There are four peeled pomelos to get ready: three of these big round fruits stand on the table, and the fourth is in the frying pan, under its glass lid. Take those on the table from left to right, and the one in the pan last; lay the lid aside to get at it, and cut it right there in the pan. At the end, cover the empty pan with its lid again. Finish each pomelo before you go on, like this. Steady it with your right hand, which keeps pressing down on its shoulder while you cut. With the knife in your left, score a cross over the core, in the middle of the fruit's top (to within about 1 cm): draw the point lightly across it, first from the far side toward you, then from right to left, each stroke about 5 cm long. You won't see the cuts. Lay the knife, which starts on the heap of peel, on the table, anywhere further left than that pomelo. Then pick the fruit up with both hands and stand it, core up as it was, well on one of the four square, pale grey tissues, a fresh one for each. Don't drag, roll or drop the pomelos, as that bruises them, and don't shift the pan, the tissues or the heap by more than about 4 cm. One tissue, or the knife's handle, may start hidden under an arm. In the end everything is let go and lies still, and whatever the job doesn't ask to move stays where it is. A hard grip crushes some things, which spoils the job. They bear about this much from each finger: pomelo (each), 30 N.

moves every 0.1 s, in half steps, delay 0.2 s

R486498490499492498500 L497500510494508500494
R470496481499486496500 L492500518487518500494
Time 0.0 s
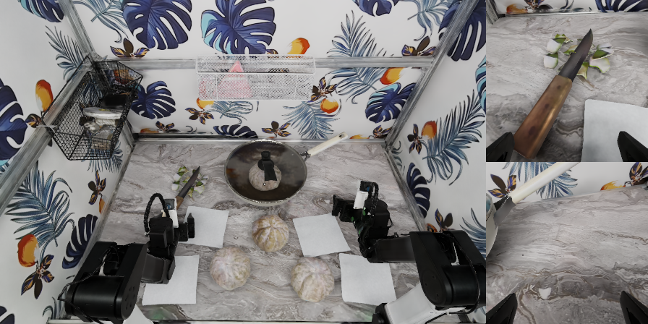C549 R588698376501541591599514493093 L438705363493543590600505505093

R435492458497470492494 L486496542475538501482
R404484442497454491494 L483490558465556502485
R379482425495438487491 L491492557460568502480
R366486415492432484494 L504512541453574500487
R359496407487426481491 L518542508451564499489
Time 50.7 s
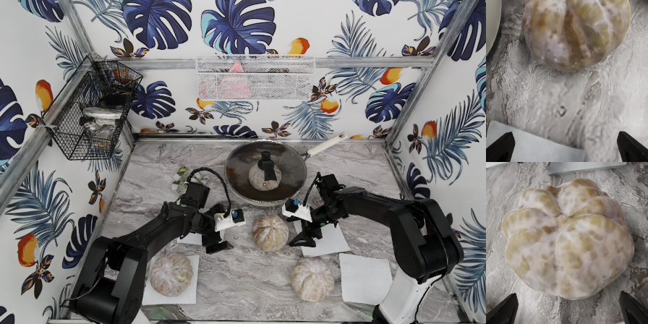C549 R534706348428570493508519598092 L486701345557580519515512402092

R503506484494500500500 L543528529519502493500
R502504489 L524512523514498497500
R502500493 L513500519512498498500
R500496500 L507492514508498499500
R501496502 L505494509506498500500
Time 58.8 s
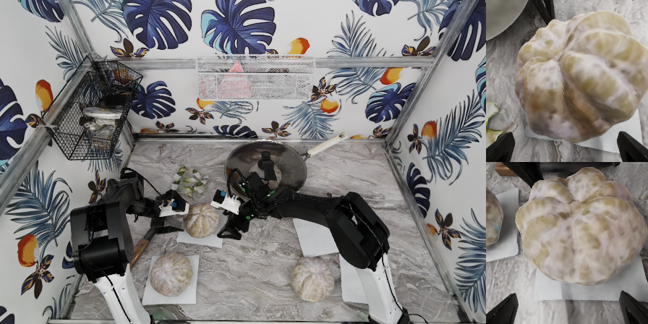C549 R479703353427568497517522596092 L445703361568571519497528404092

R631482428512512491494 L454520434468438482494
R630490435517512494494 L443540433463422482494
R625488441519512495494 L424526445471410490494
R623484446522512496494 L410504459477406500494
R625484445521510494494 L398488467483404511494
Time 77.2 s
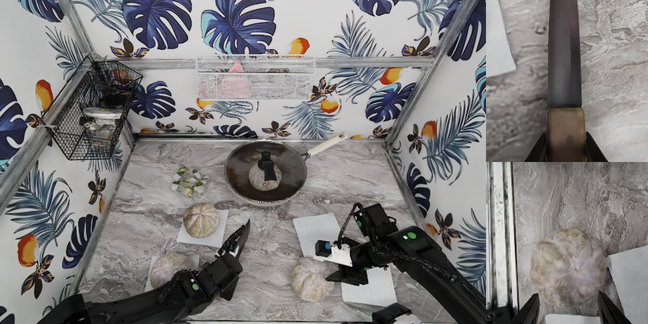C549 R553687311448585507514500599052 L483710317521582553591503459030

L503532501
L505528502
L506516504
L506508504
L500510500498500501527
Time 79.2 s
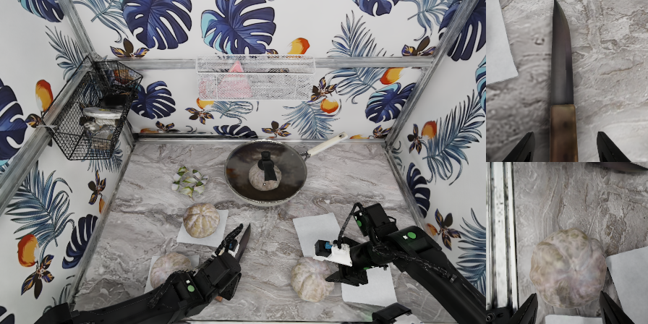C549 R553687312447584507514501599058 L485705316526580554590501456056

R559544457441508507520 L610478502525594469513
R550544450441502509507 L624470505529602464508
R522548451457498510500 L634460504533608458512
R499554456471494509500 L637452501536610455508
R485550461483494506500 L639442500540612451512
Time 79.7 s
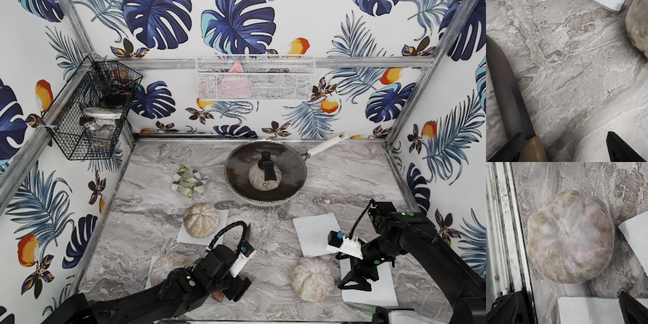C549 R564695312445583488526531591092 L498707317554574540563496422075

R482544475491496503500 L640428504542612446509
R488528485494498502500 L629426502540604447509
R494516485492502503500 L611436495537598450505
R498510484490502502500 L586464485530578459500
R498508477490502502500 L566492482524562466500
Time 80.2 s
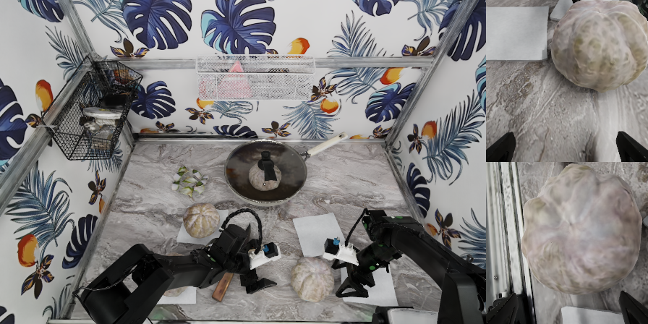C549 R562703309444580481522537590092 L520707319582557507509500400091

R500508477487502500500 L541508478516542475500
R499506475487502500500 L532508482513528478500
R501504478489502500500 L524488491512520481500
R500502483492502501500 L521478492511516483500
R501500487494502500500 L516476492508514486500
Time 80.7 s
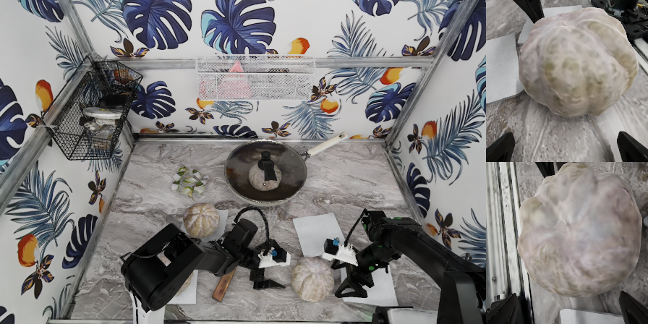C549 R562704308443580480522538590092 L528711319587549489484507402092

R500498489 L516476492506512487500
R500498494 L515478490506512487500
L514478491504512488500
L512482491503510490500
L509488495502508493500
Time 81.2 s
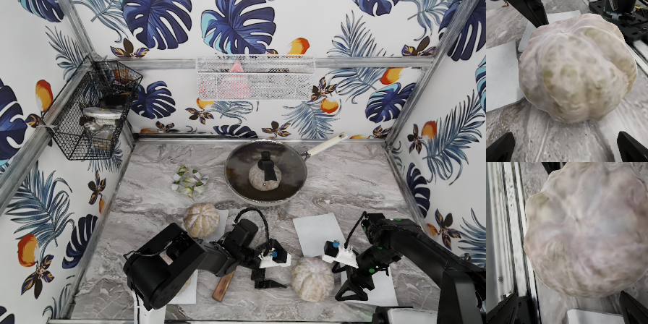C549 R562704306443579478523541588092 L529710318588546488481510402092

L506494498
hold
hold
hold
hold
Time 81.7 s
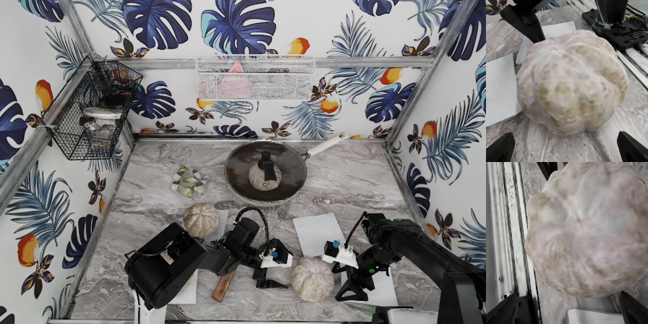C549 R562704306443579478523541588092 L531708317589542485477512403092

R491518503 L516514496
R481536507 L531526491
R476542511 L536528489
R477540519 L535522496501494502500
R477526524 L528508507503490501500
R477516525505500502500 L527504503501492502500
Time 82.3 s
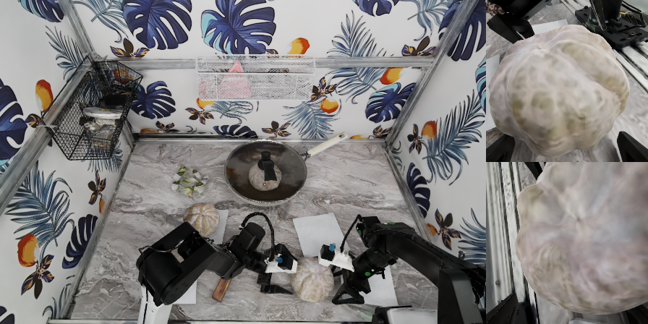C549 R560708305444579476523543587092 L535711315589542482474512404092

R469502537512500510500 L534484494502500495500
R459490545518500521500 L544466486508506486500
R455480546520500527496 L549450484512510481496
R450472548523498532500 L553434481516514473495
R459442539519498534495 L556406479514516474495
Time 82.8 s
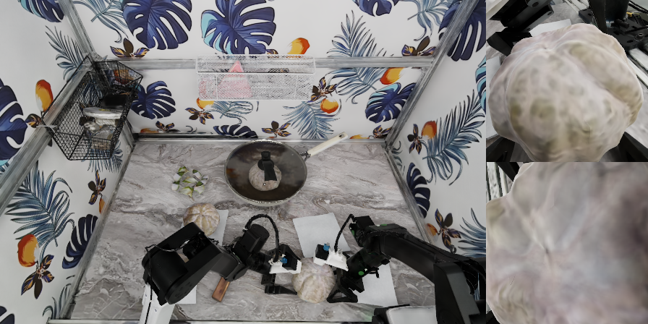C549 R559711307445580477525542587092 L537712315589542483476512404093

R466412530517500534507 L561378473514520474507
R484382527519502534500 L576340470513526472500
R495356527523502534500 L585306471516530468500
R523372532528504535500 L610320470514538469500
R546400528527508533500 L629348463510546471500
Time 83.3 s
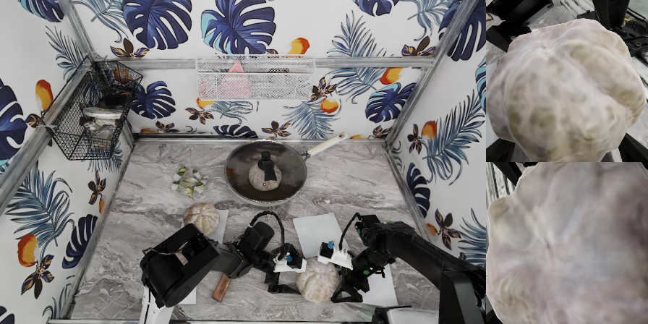C549 R561707306446581477529544585091 L540709314588543481474510404092

R563436521522512530500 L647378452507554472500
R572460520519516527500 L654398443504558471500
R573470524518518525500 L653404435500558470500
R573472524518520525500 L650402427499560468500
R567484526519520523500 L644406421500558466500
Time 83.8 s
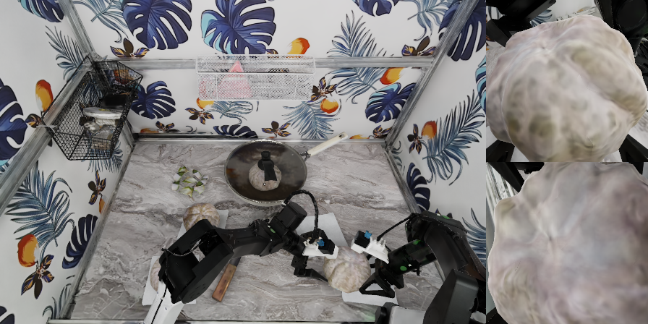C549 R581695308442581491544541580091 L562698319584545469460512409092

R560498529520520520500 L635408414499556462500
R529524521517514522500 L603428415499548462500
R504542518513510523500 L576440418501542461500
R480542514511504524500 L554444414499538462500
R471536513509504524500 L547440412499536462500
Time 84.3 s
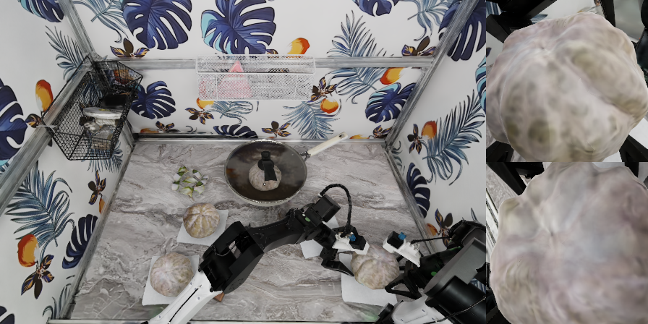C549 R600700309441581503557538573091 L583703323579545459448515416092

R467518514511502524500 L547426412498536460500
R465506515509502524500 L546418411500536460500
R469504509507498519500 L538438424498528471500
R475508503505496513500 L530468436495522481500
R491506488501492508500 L509480467494514489500
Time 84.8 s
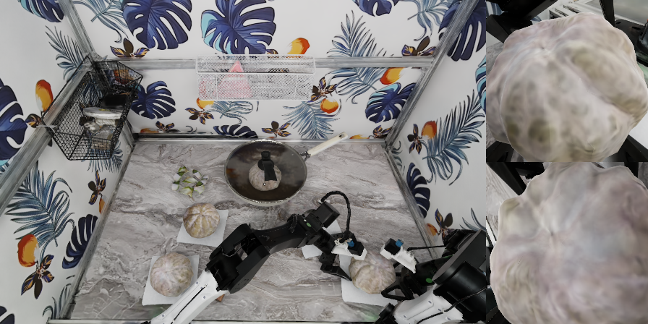C549 R600708308440580503556540572091 L583712322578545457447513416092

R508504476497488503500 L485492495492506496500
R509498473497488503514 L478486499493506498514
R510490471495488504500 L474482503493506498500
R513476472495490504500 L468482512496504500500
R516462473497492503500 L465478521
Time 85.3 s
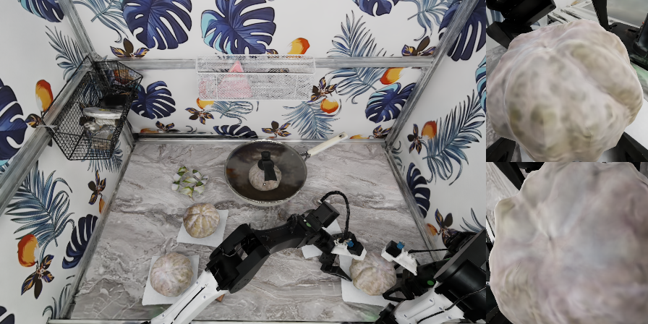C549 R601709308439579503555539573091 L584711322578544455445513417091

R511468477494492502500 L470480522
R506478481494492502500 L478478515
R500488483494490500500 L486476507
R501490485496490500500 L490476502
R501490485496490500500 L492474503
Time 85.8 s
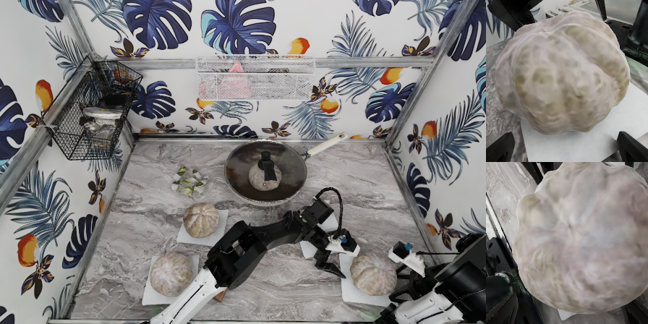C549 R603706305438579504555540574092 L580712324577543453444512418092

R501490485494492500500 L492474503
R500492487494494500500 L493474505
R499494492 L496474506
R500498494 L498478505
L499488503
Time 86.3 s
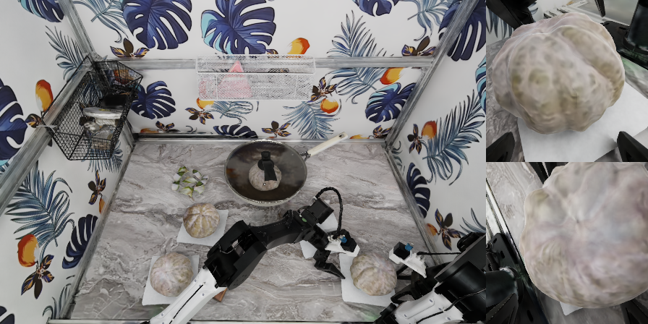C549 R603705304439579501553541574092 L579711324577543453443511418092

hold
L497510499
L497510499
L499510498
L500508500
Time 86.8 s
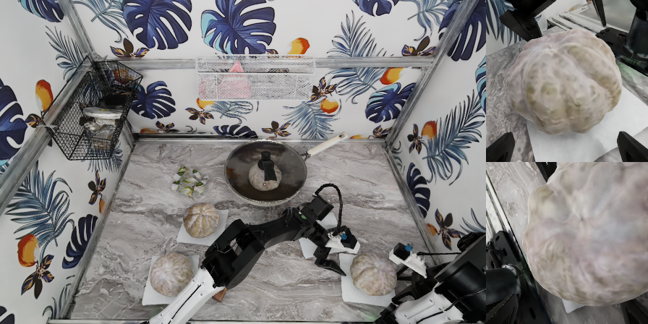C549 R604705304439579499552541575092 L579708324578542453444512418092

L500506500
L500506500
L500506500
L500506500
L500506500
R502482506 L495490504
R504464511 L490472508
R503434525 L469450514500492504500
R499412537504504499500 L453428522502484506500
R456416561505512496500 L414434526503464514495
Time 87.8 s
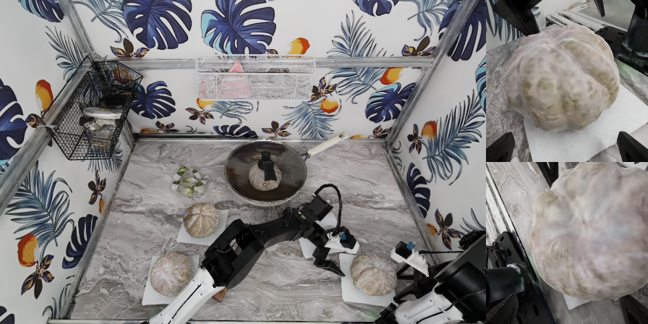C549 R604702304438579499552542575092 L578708324577543453444510418092

R417428580506520498500 L388456531504444522495
R378442592503528501495 L365490533503426531494
R372452605504538500495 L365508544504416533494
R375460619506546500494 L365514544505408532494
R380464632510550498494 L365510544506402528494
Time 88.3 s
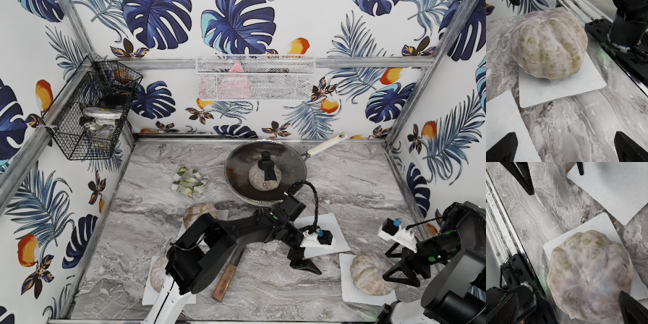C549 R592687315444583500553536577089 L553703324578554470465499406086

R383462644512554498494 L362500532506396523494
R383456656516554498494 L361494528507392519494
R382448665522556496494 L358488519509388514494
R383448669524554495494 L356488513508386510494
R382452672524554495494 L354486503508384505494
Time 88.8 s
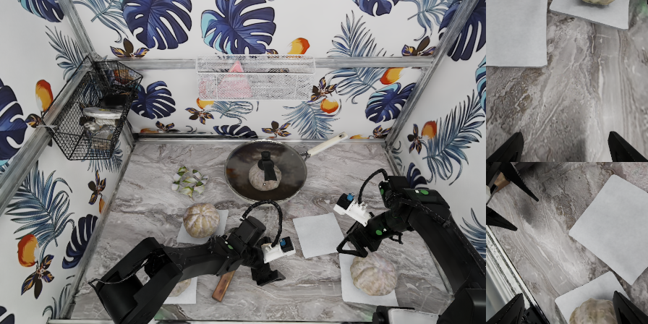C549 R566681330450586506565534568079 L521707321570571511521495402075

R379452675526554495495 L356488496506384504494
R379450675528554496500 L366490494506394504494
R377448674533552496500 L371498497502402506494
R379450675535554496500 L394506501501420508494
R381452674535554498500 L411510501499436509494
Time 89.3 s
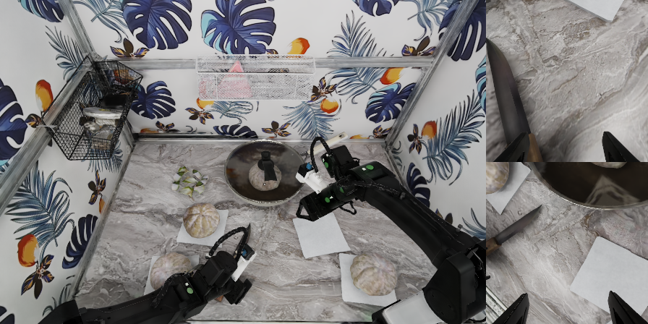C549 R542676353462590519581524553072 L495704314549572549572498431065

R398466680541560496500 L439510508502456510495
R416480682542566493500 L457506510503470508500
R452498669543568490495 L473504512505480507500
R477508656545566490495 L481500511506486504500
R496506621540554494494 L485498512508488504500
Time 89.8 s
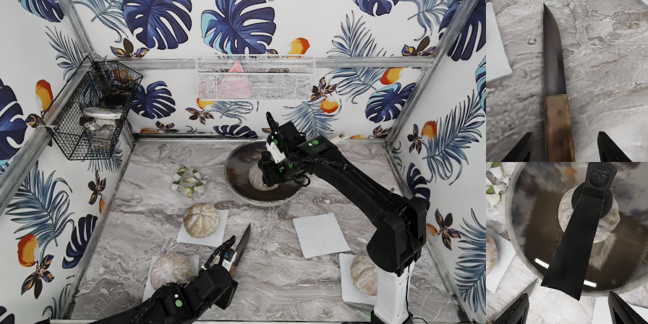C549 R521673381479589540595509531071 L484705312533575558588499452057

R495492602537544497494 L487496511508488504500
R488478573534528505500 L491496510507490502500
R482472556529518509500 L495496508505494502500
R480474539524512508500 L498498505
R476476539523508511500
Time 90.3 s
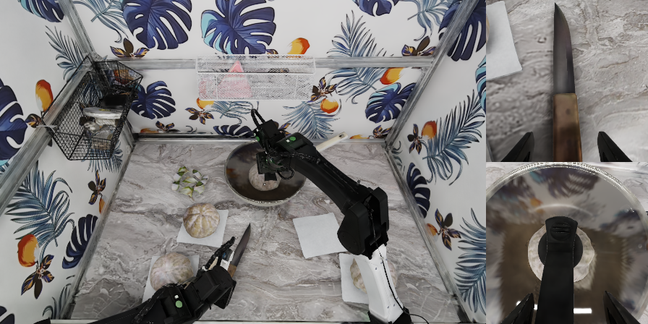C549 R522677395499585553600496507062 L482705313529574561590501457057

R475476537523508511500
R475478537521506511500
R475478537521504511500
R476480532519502510500
R481484528514502510500 L503498501
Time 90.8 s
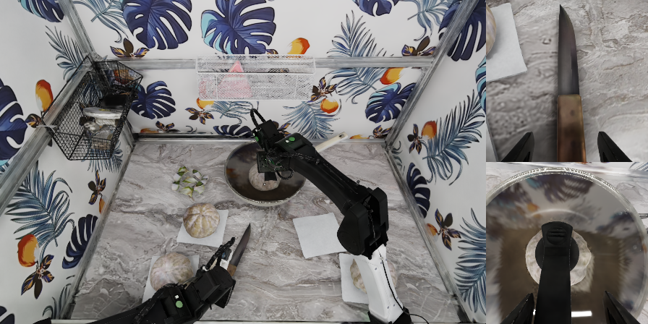C549 R522676397501583555600496504062 L481705314527573562591502458057

R484488521511500507500 L504496500
R488490515507500506500 L504498500
R494492507 L503496501
R497496503 L503498501
L503496501
